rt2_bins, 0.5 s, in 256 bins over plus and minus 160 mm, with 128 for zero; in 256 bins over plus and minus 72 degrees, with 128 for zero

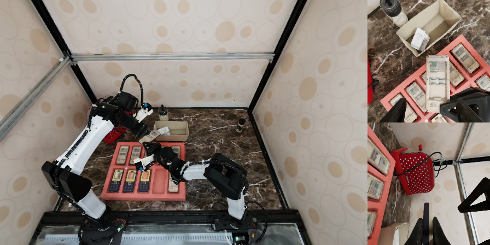R 307 131 189, 65 76 -7, 12 -1 99, 14. L 354 136 259, 36 -30 -89, -65 -76 0, 64. Camera -129 -55 885, 64 -1 -77, -1 -100 0

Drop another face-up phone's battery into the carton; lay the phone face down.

0 128 128 128 114 112 130 255 123 122 127 128 128 128 82
